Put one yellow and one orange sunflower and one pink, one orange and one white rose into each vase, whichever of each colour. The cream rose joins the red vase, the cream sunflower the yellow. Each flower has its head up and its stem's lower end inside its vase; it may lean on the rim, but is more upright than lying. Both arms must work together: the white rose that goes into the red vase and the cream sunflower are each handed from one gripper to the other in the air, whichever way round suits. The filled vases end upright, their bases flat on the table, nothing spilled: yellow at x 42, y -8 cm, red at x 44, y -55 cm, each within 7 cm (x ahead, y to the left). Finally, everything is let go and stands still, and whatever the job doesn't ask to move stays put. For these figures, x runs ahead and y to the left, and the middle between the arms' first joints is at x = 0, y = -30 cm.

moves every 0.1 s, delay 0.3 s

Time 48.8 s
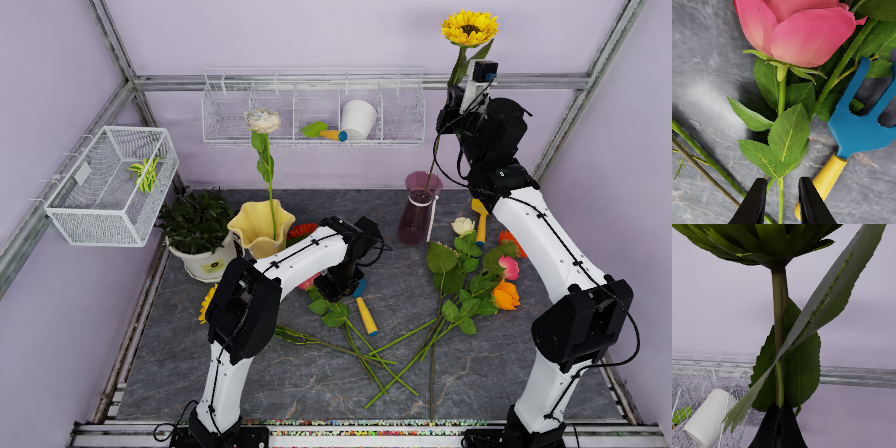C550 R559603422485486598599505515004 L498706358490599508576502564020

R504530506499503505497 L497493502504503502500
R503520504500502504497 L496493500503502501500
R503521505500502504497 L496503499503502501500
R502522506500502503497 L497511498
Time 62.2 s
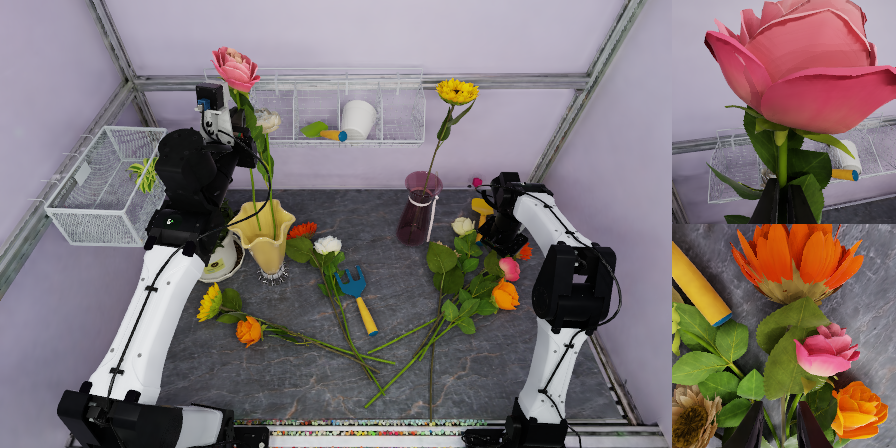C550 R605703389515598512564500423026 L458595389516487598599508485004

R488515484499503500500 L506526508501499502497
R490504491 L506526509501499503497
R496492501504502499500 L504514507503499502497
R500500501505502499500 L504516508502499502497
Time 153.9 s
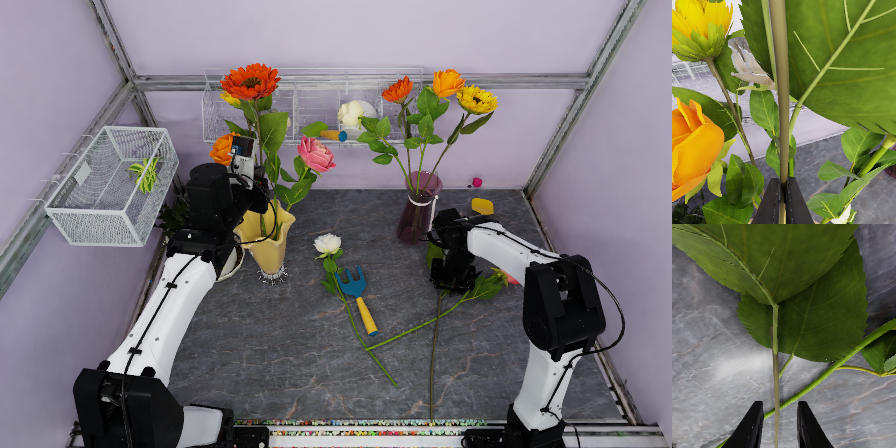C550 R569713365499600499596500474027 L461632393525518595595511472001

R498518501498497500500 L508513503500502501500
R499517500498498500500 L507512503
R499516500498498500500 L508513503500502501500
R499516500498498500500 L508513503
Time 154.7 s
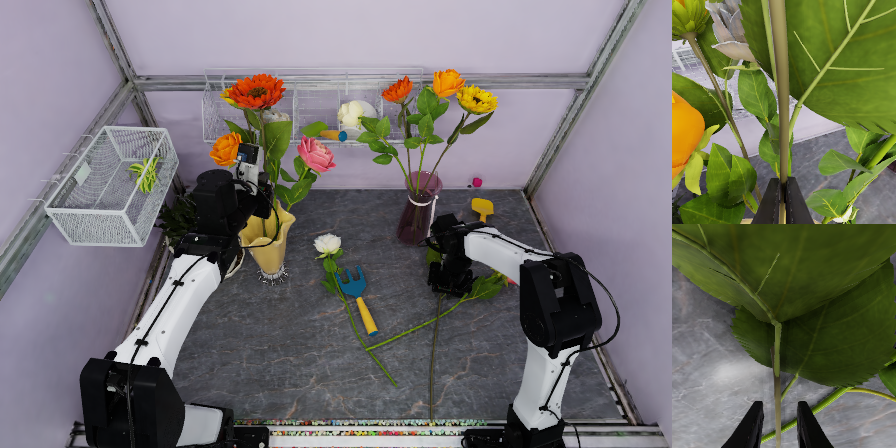C550 R568718366499600501597501474027 L462637394526519595595512471001

R499510499497498500500 L507505500
R499509499498498500500 L507505500
R499506499 L505504500
R498503500 L503502501
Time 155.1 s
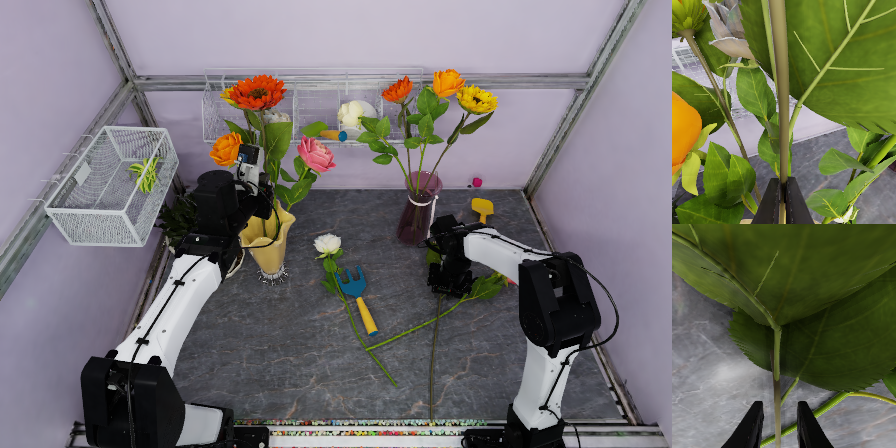C550 R568719366499600500597501474027 L462638394526519595595512471001

R499502500
R499502499
hold
hold
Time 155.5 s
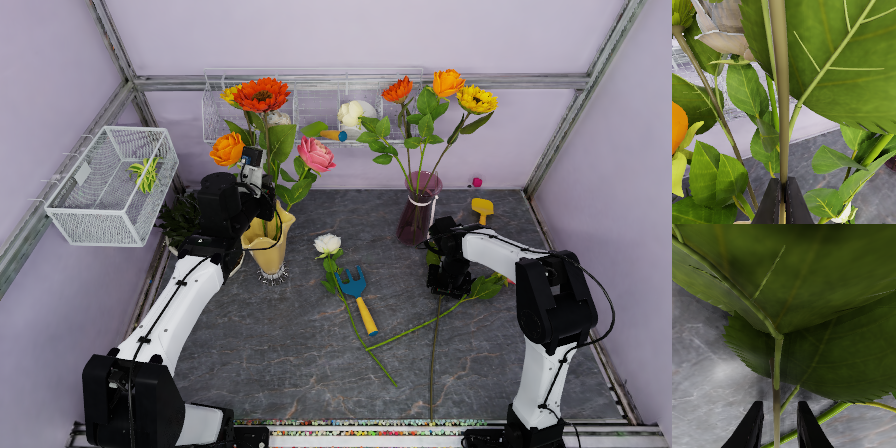C550 R568720366499600499597500475027 L463639394527519594595512470001

hold
R499500499499500500474 L500506501499500501500
R500500499499500500474 L501510502
R500500499499500500490 L501513503498501501500
L501512503
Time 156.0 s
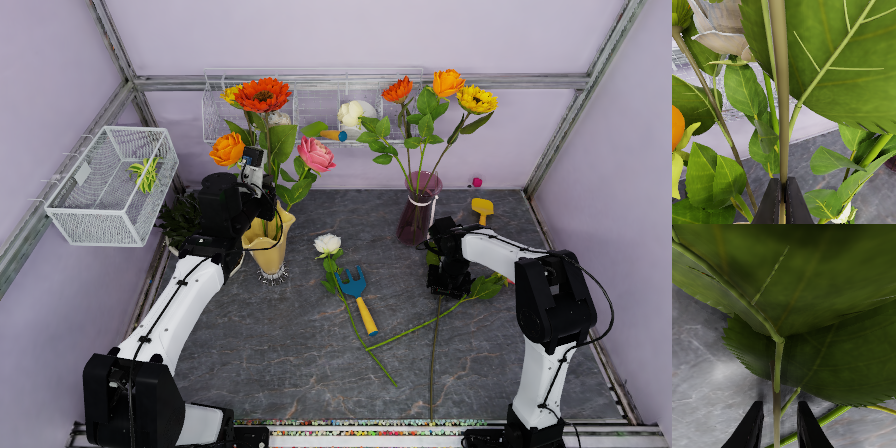C550 R568721366500600499597500476018 L464639395528519594595512470001

L501509503
L500507502499500501500
L500507502
L500507502
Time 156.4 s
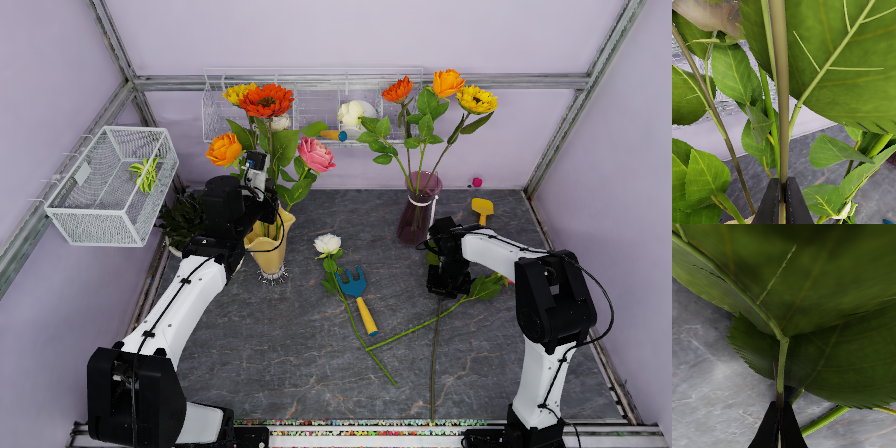C550 R568721366499600499597500476004 L464643395528521594594512469001

L500506501
L500504501
hold
hold
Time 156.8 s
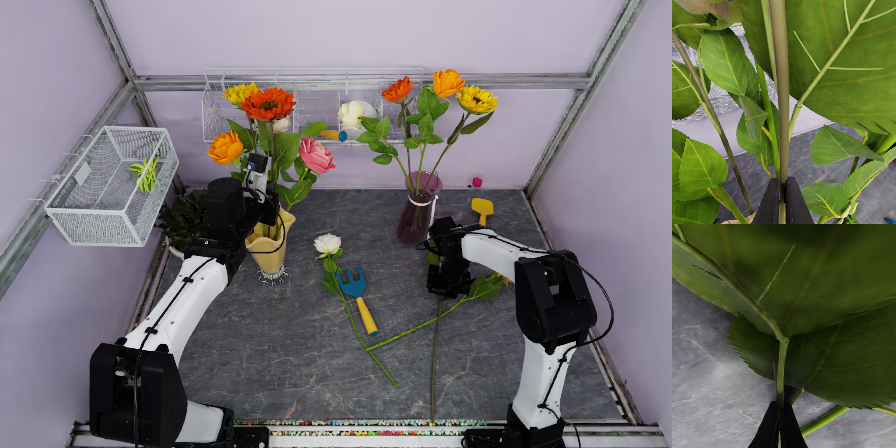C550 R568721366499600499597500476004 L465645396528522593594513468001

hold
R498485498505499500497 L499499500500500500526
R496470497510497500497 L499499500500500500526
R495456495514496501497 L499499500500500500517
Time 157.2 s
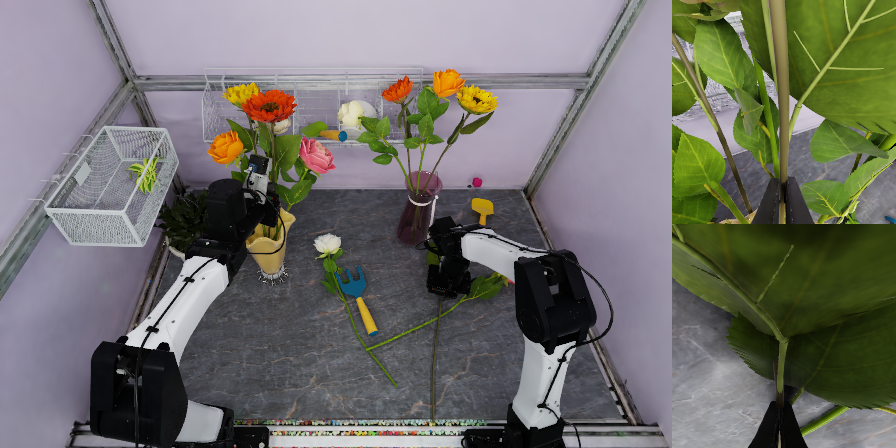C550 R569721366500600499597500476004 L465646396528522593594513468001

R495458498514497501497
R494456499516496502497 L507500493499500500522
R493460494517495503497 L514500487499500500522
R492461491517494503497 L518500483499500500512
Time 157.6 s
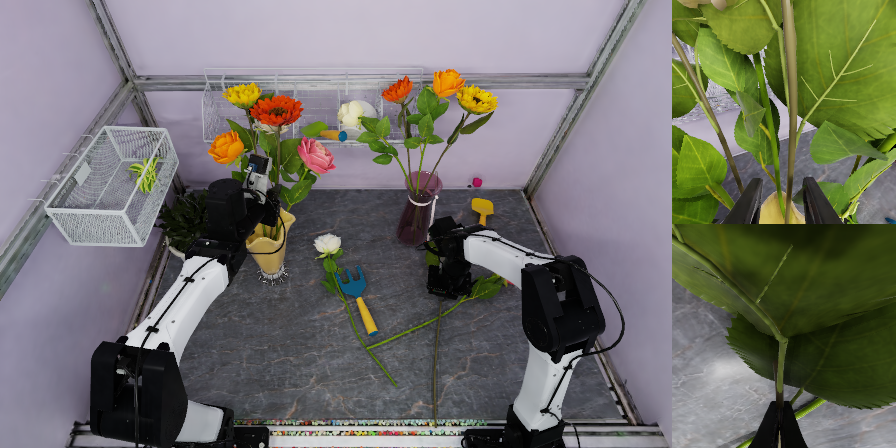C550 R567715364498600503598502478004 L465646396528522593594513468026

R488455492521492505497 L506498474
R485453494522491506497 L493495468500497500500
R486462496520492506497 L488495471500496499500
R484461497521491507497 L487496469499497499500
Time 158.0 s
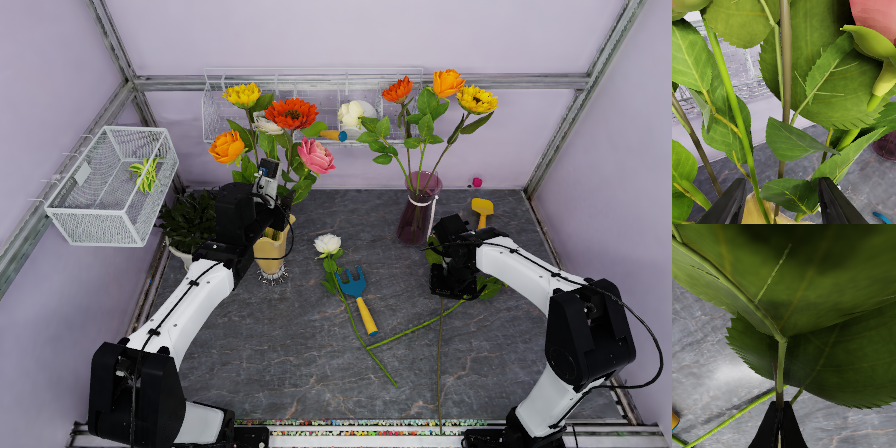C550 R565705359495599514598507484004 L471647393532522592593514465047

R482460497522490508497 L487500468498497499500
R484464498519491508497 L488504472497498500500
R480459499521490509497 L488503470497498500500
R478458498522489510497 L487503468497498499500
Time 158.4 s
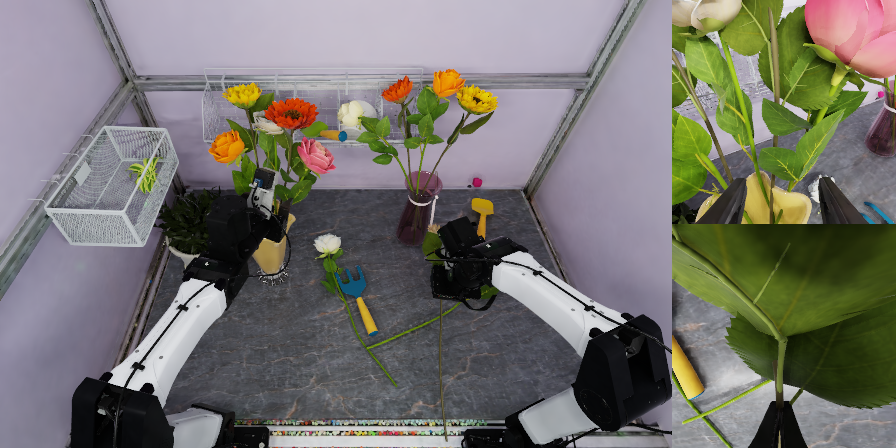C550 R560695355488595527599513495004 L469644384531520593593514466047

R480465498519491509497 L488505473496498500500
R479460499520490510497 L487504470496498499500
R477456500522489511497 L486505468496498499500
R479463501519491510497 L487509473496498500500
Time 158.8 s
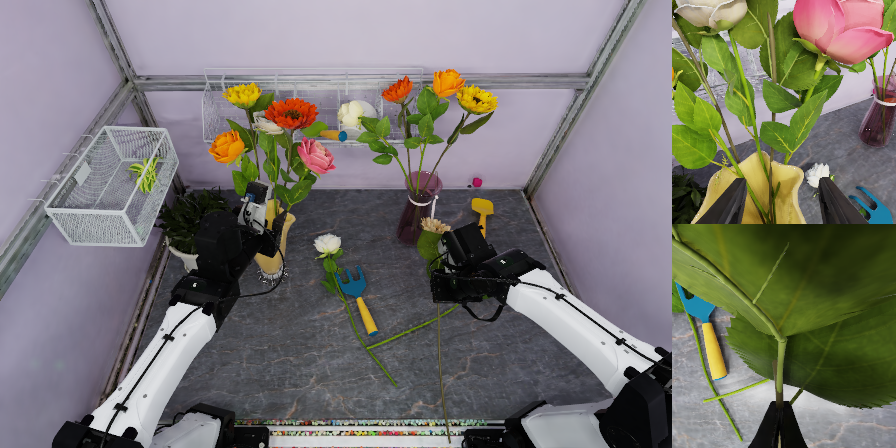C550 R556686351480590539598519508004 L467643375531519593593515466047

R477458500521490512497 L493510471497500499500
R475455500522489513497 L500512470497502499500
R478460501520490511497 L502514475496503499500
R476454501522490512497 L511513476498506499500
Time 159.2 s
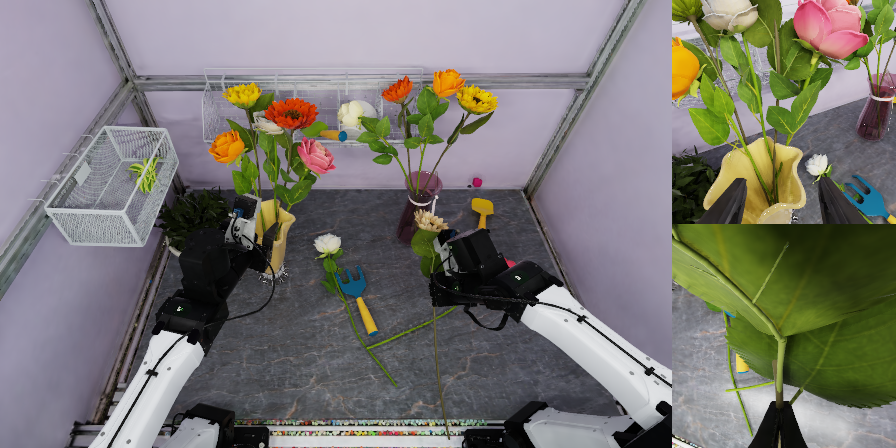C550 R551677349470583547595523521004 L464642366530518594593515467047

R474451502523489513497 L521514477499509498500
R477456502520491512497 L520515481499508499500
R476452502522490513497 L522509481501509498500
R474448502524489514497 L524503482503510497500
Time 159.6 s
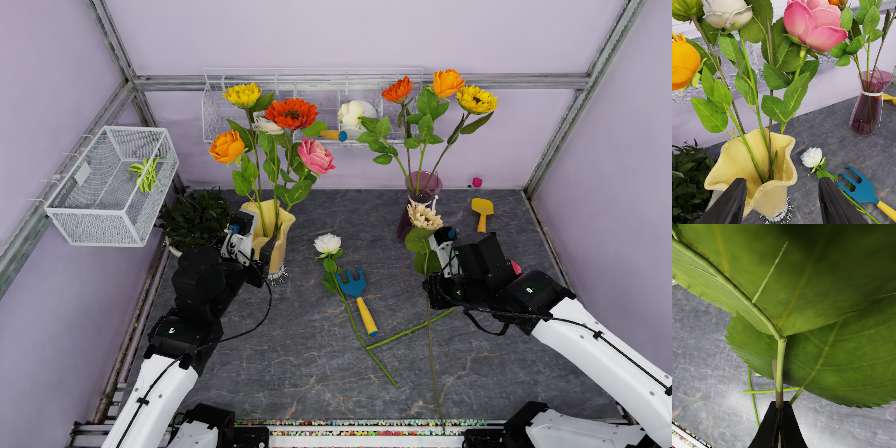C550 R545670347460574553591525533004 L465644358533518593592515464047

R477452502522490513497 L520502486503508497500
R476447501523490514497 L522498486503509496500
R474444501524489515497 L525494485503511495500
R478449500522490514497 L521495487502510496500
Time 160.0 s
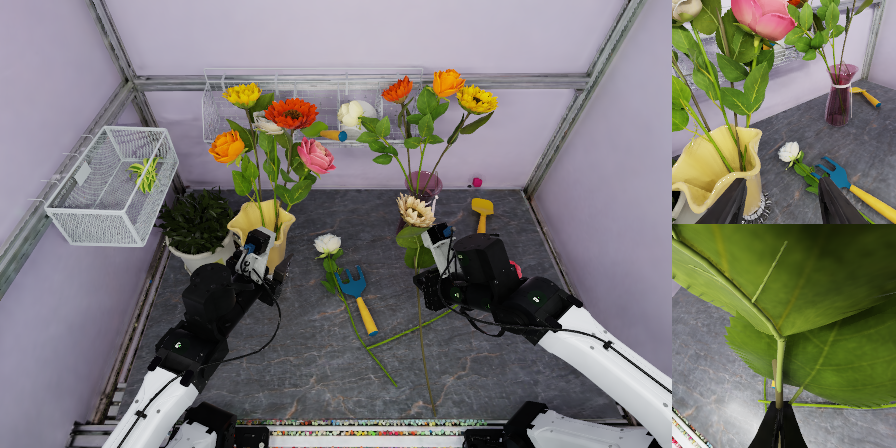C550 R539662346450564558585525546004 L473648352545517588587515453047

R477443500524489515497 L522491485502511495500
R475438499526488516497 L525487483501513494500
R478444498523490514497 L522489484500511495500
R476440497524489516497 L524481482499514494500
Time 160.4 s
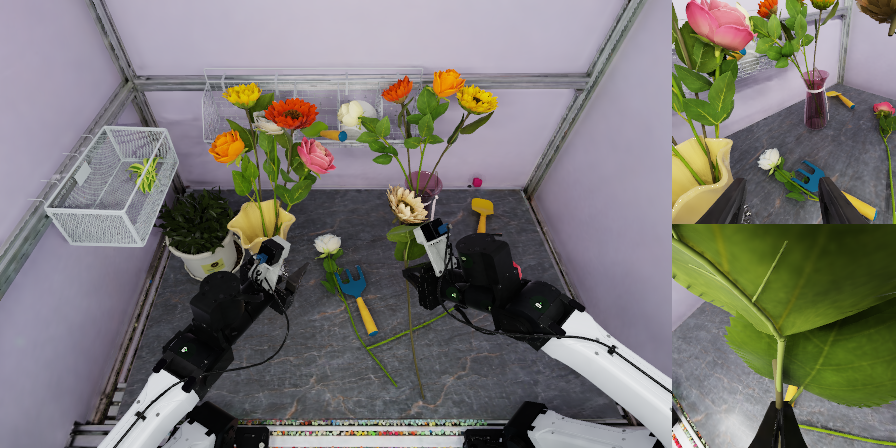C550 R533655345440554560578523558004 L481648348554514583582515444047

R475435496526488517497 L526472480499516493500
R471429494529486518497 L533461476498520492489
R468426492530485519497 L536460474495523493489
R473431492527487518497 L530471480494519495493
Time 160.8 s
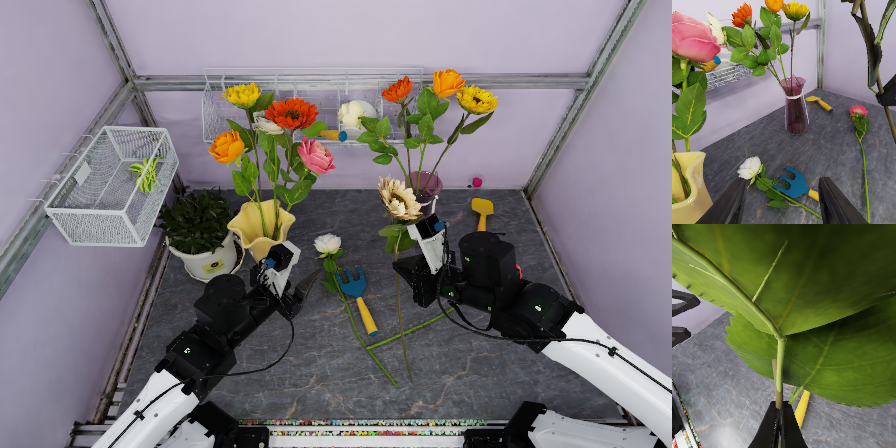C550 R526647345431542559570519568004 L488646344565512575574513434047

R481436492524490517497 L522484485494514497500
R488440492520493516497 L515495488494510498500
R492444492518494515497 L511497491495507499500
R494448493516495514497 L508492492496506498500
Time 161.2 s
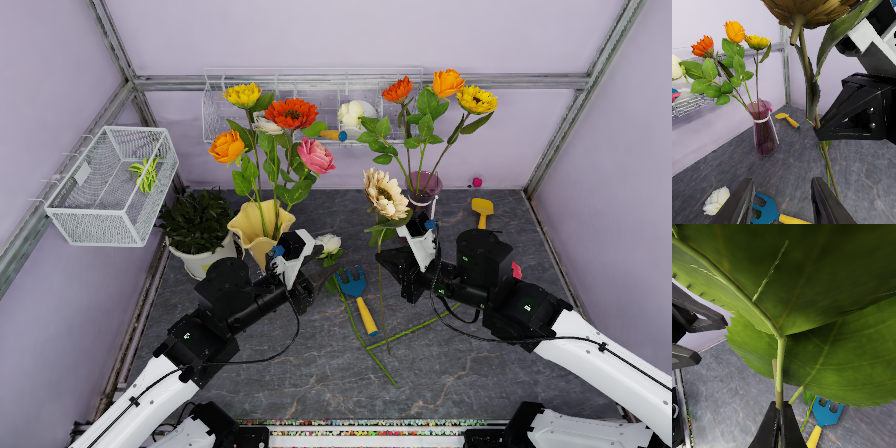C550 R517639344421527555559512580004 L498634339579507561561508421037

R495451493515495513497 L507489493497505497500
R495452493515496513497 L507489493498505497500
R495452492514496513497 L507490493498505498500
R497455493513496512497 L506490494498504498500
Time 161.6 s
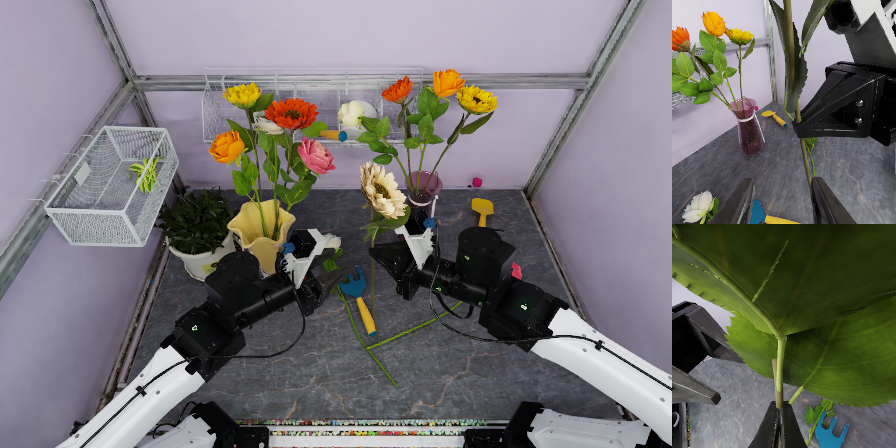C550 R514634343417519552554508584004 L503635338583510555555505417037

R500457494512497512497 L503489495499503498500
R501460494511498511497 L501491495499502498500
R502461495510499511497 L500492495
R503462495510499511497 L499492496
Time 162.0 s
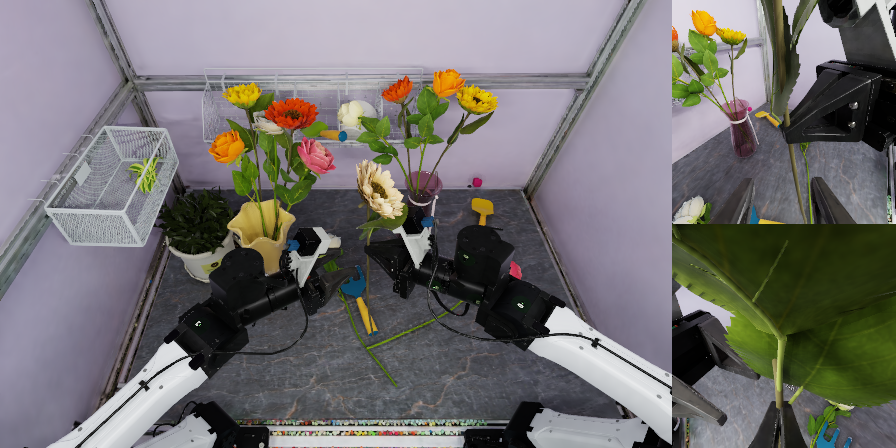C550 R512631343415515550551505586004 L505634337585510552552504415037

R503462495510499511497 L499492496
R503465495509499510497 L499493496
R503470496508500508497 L499496497
R503477496506500506497 L499499498
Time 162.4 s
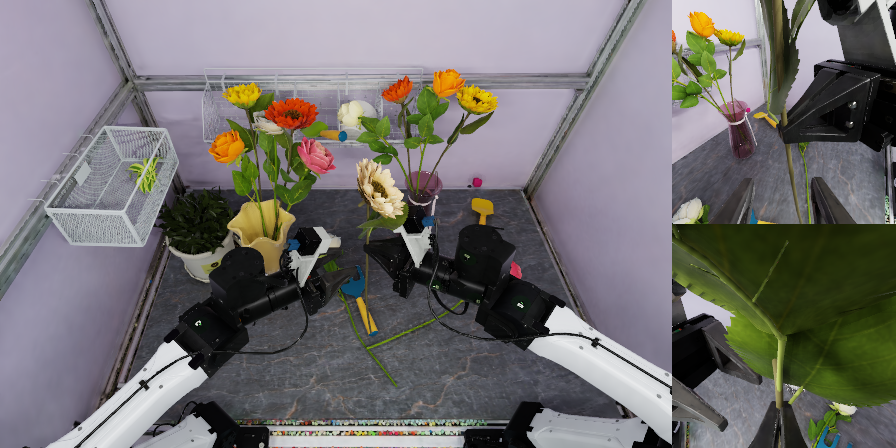C550 R512630342414513549550505586004 L505634337585510551551503414037

R502487498503500504497
R501497500
R500503501
R500505501
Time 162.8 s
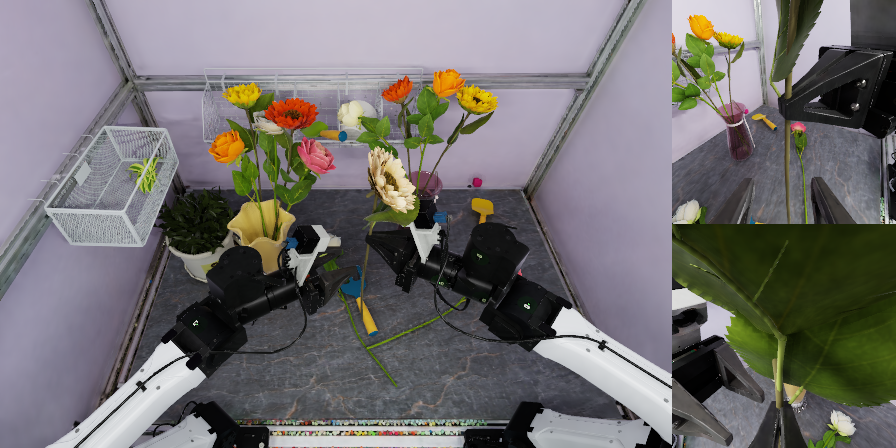C550 R512622341413503549550502587004 L505632336586510551551502414037

R500506501
R500505501
R500505501
R500505501
R500505501
R500505501
R500505501
R500505501
R500504501
R499504500
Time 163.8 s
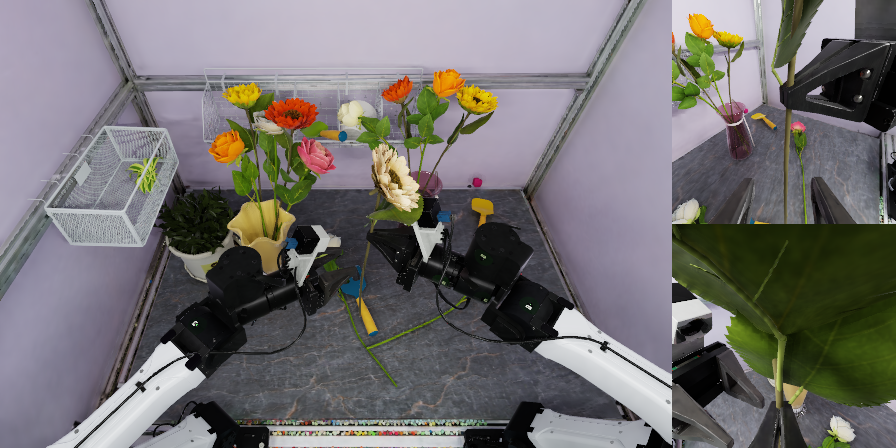C550 R513620341413501549549501587004 L505632336586510551551502414037

R499503500
R499502500
R500503501
R500502501 L511500505
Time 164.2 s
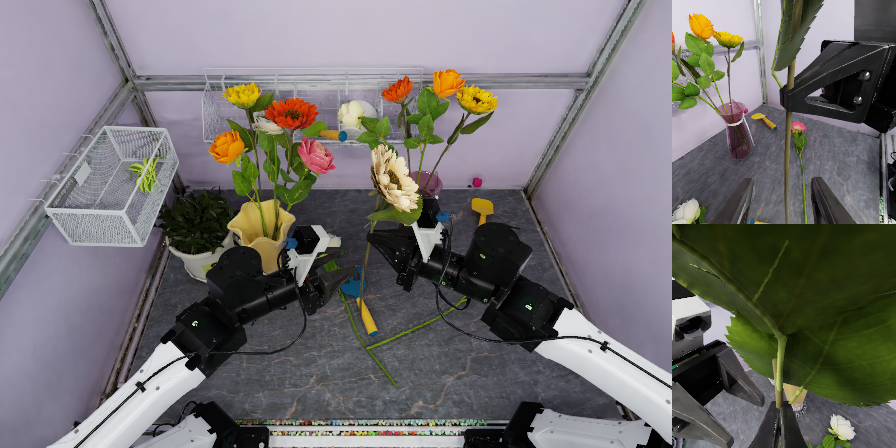C550 R513621341413502549549502587004 L505632336586510551551502414037

R500502501 L519500508
L524500512
L515500513
L511501514501496500500
L508496511502496499500
L510495511502497499500
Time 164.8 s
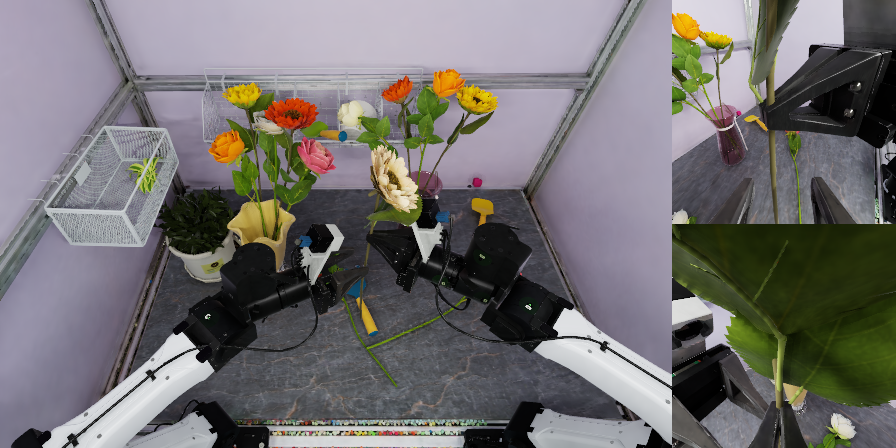C550 R513621341413502549549502587004 L511633336587511547548501412037

L509499512501497500500
L508500511
L508500510
L508500509
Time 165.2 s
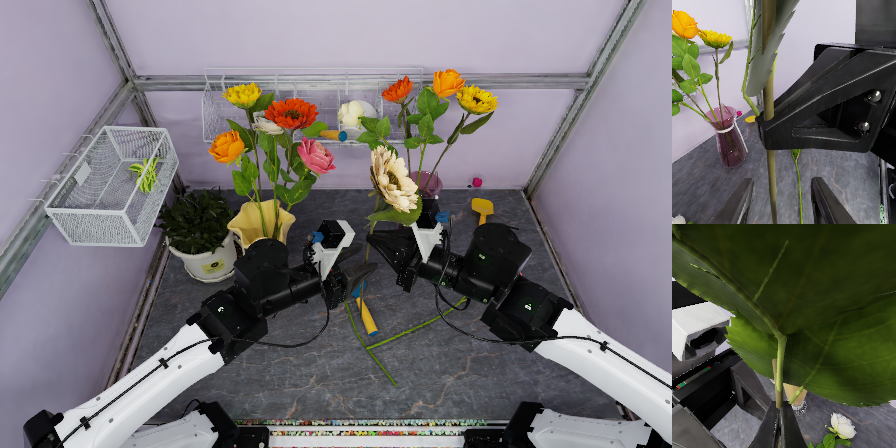C550 R513621341413502549549502587004 L514633338587511548548502413037

L508500510
L505500508
L503499507
L501499505
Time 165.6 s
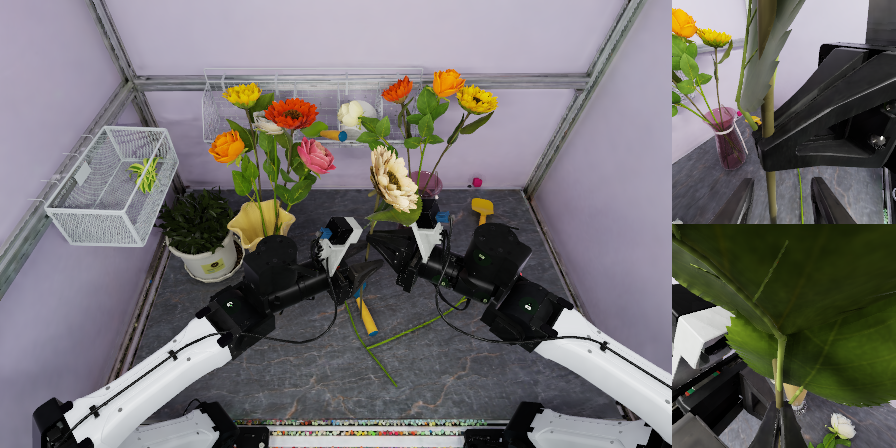C550 R513621341413502549549502587004 L517633340587511549549502413037

L500499505
L501500505
L501500504
L500500504
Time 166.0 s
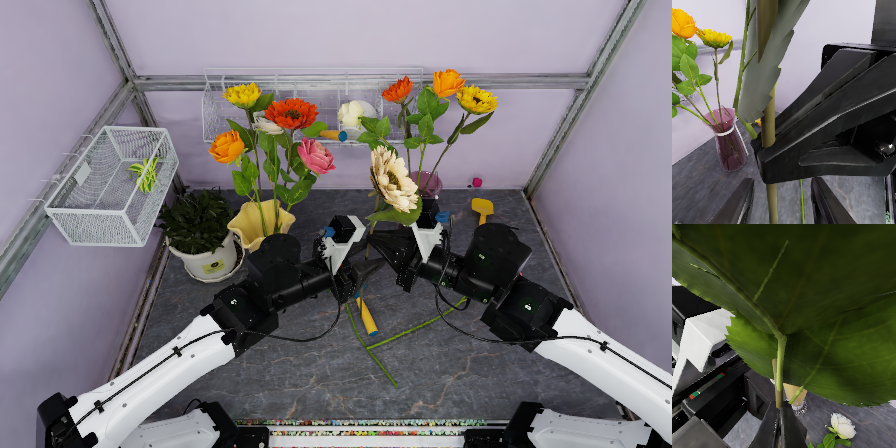C550 R513621341413502549549502587004 L518633341586511549549502413037

L500500503
hold
hold
L500500500500500500463
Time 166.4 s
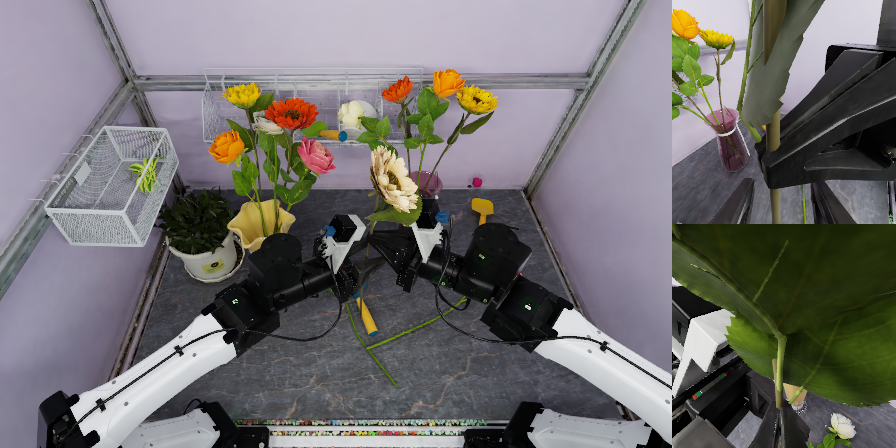C550 R513621341413502549549502587004 L518633342586511550550502414037

L500500500500500500463
L500500500500500500486
hold
hold
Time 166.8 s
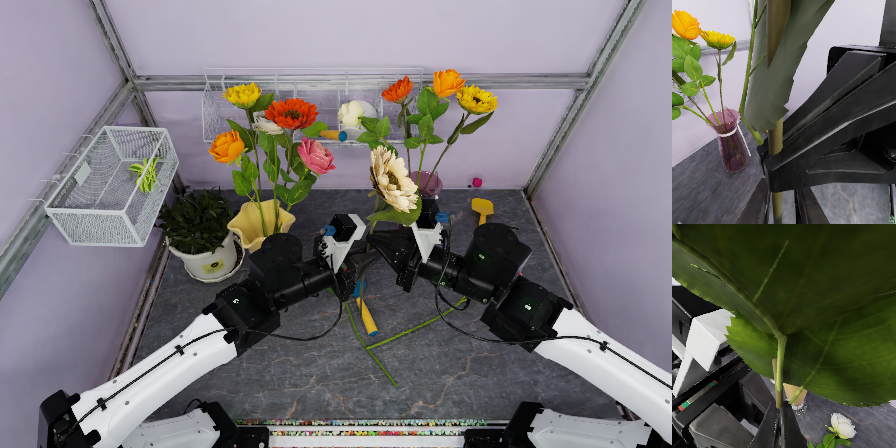C550 R513622341413502549549502587004 L518633342585510551551503414009

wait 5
R500500500500500500531
R500500500501500500531
R500500500500500500522
hold
hold
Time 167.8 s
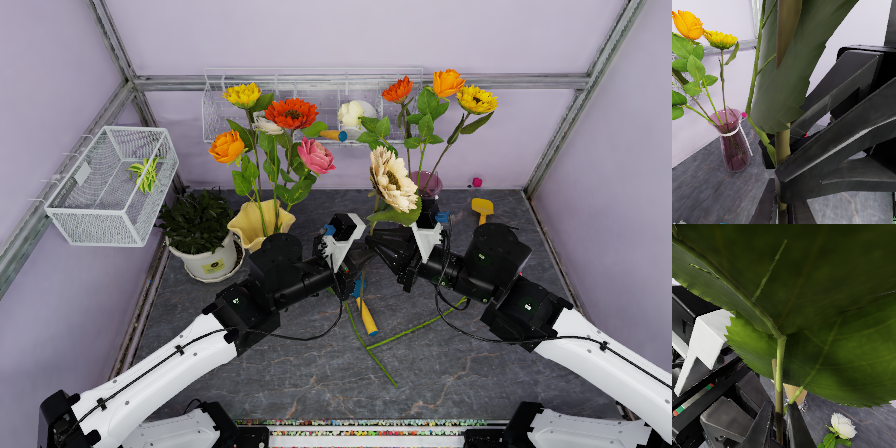C550 R513622341413502549549502587023 L518633342585510551551503414003

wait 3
R512500493
R525500486
R536504483497503500500 L492497500500499500498
R542506484494506500500 L484493500500497499498
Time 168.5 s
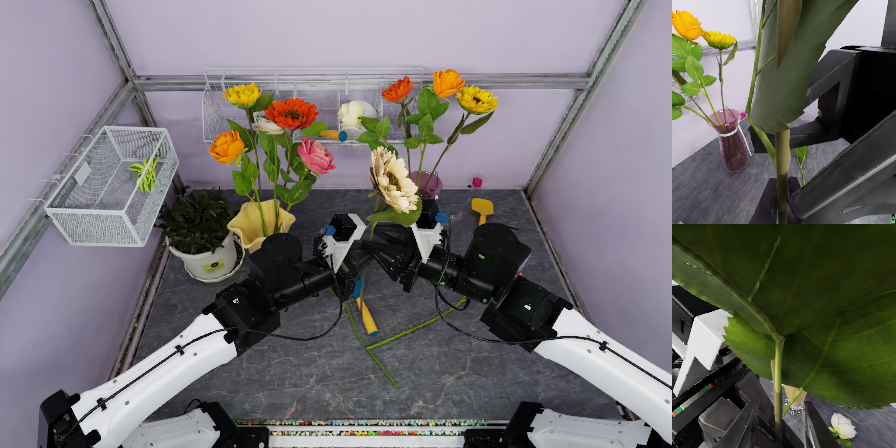C550 R513622341413502549549502587034 L518633342585510551551503414003

R536517493487509498500 L476489501500495499498
R530530503481513497500 L471487502500493499498
R524540511477516496500 L470489505499492499498
R523544515475518495500 L472492507498492499498
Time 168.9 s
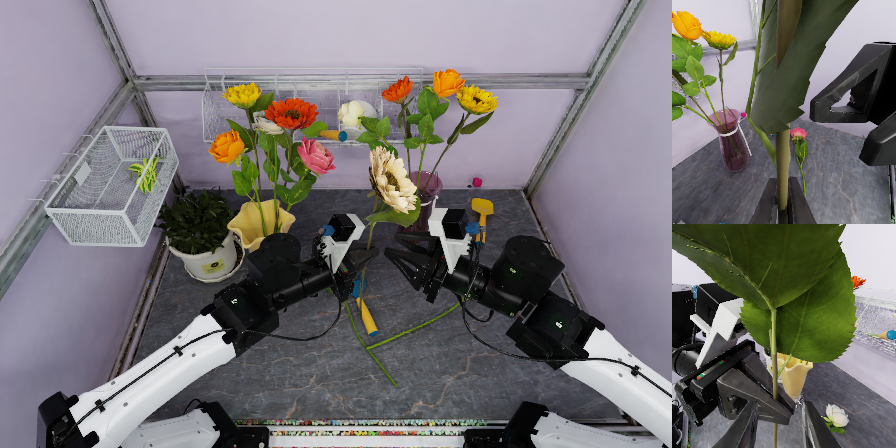C550 R523621336415501552552504585034 L516632342585510551552503414003

R525541516475519496500 L473494510497491499498
R526538516476520497500 L474493511497491499498
R527537516476521497500 L474490511497490499498
R526537516477521497500 L473488512498489498498
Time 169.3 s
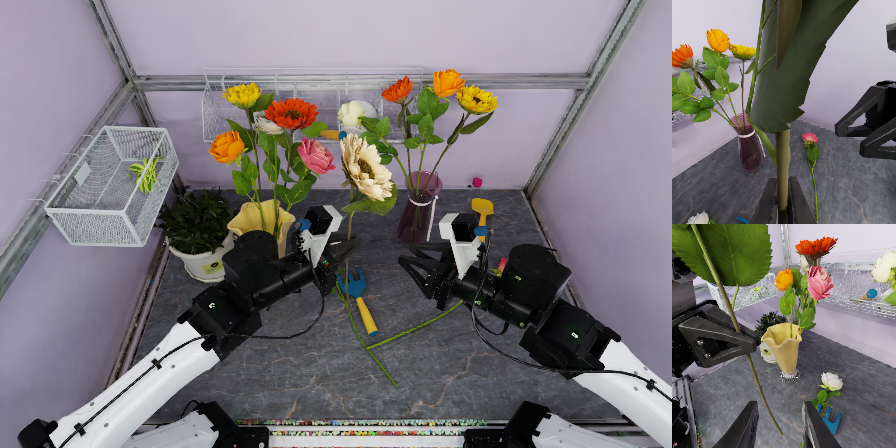C550 R529630338422514561563518576034 L508627344581507558558503419003

R526537516477521497492 L473487512498488498498
R527534516477521498492 L472487514497487498498
R528531514478520499495 L470482517497486497498
R527528513479520499500 L468478519498484497498
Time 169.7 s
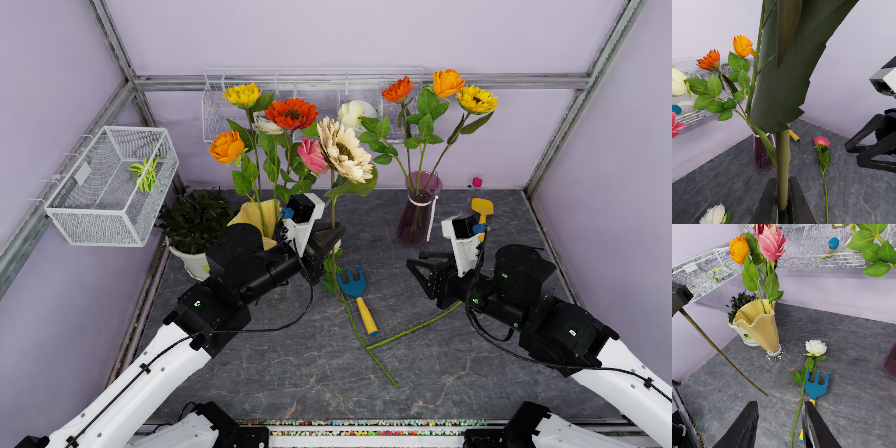C550 R535641343435531569576531558033 L502623347576506565565502424003

R527526512479520499500 L467477522497482497498
R526526511479520499500 L468478524497481498498
R528527511479520499500 L468479525496481498498
R528528509480519498500 L468479525496480498498
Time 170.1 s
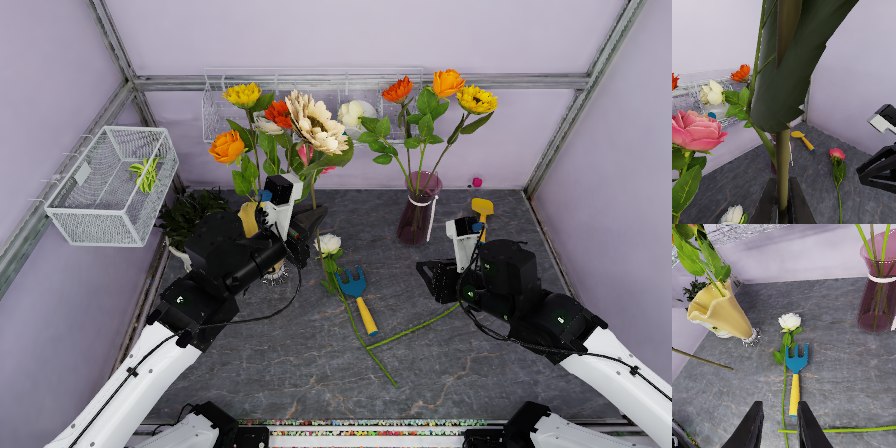C550 R542653347449549571585540534027 L494614351568502573573500432003

R528527509480519498500 L468478524496480498498
R527527508480519498500 L468478523496480498498
R527526507480519498500 L466479523496480499498
R528527506480519498500 L466480523496479499498
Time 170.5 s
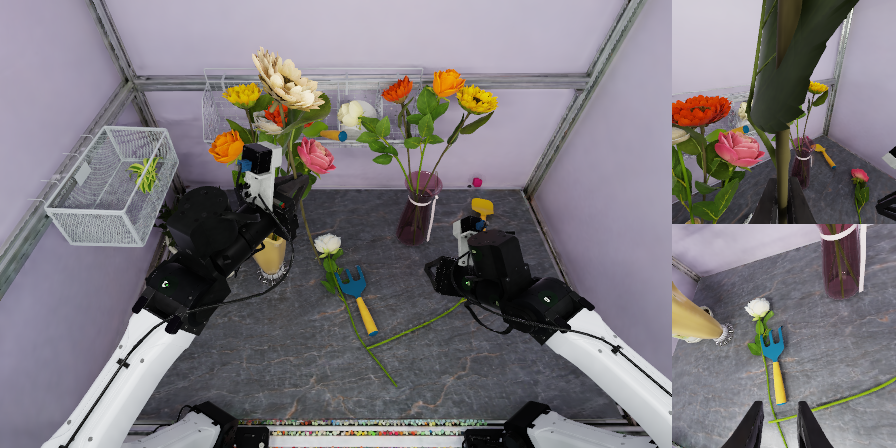C550 R549663352463565566590543508027 L486602357556498583583498444003

R528526506480519498500 L466483523496479500498
R527527505479518498500 L466486522496480500498
R526526504479518498500 L466492522496481501498
R525527503479517499500 L466496521496481501498
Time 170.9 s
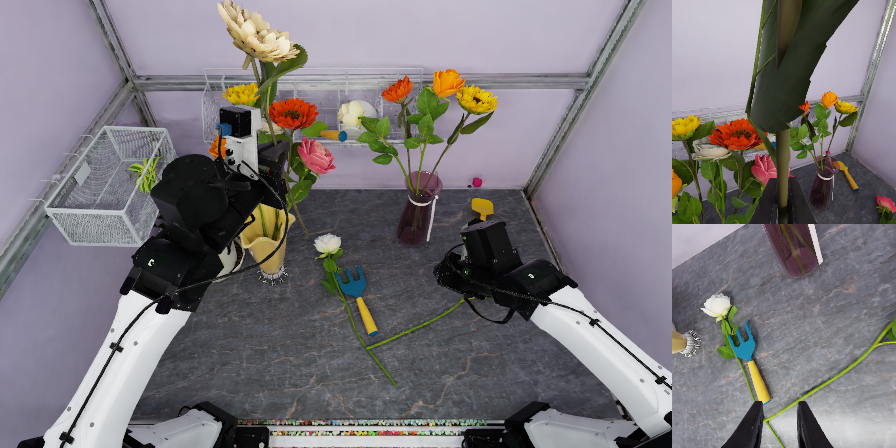C550 R557673355476579557590540482027 L479590364541495591591497459003

R524527501479517499500 L468500520496483502498
R524527501478517499500 L469502519496484503498
R523526500478517499500 L469508519496485504498
R523526500478517499500 L471513519497486504498
